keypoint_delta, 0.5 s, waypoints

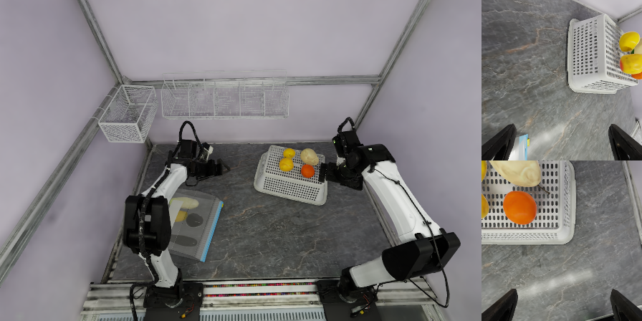R 350 640 440, 11 94 34, 96 -1 -27, 95. L -91 723 543, 62 67 40, 78 -60 -19, 95. Camera 886, 0 77 64, 100 0 0

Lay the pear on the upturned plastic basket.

done
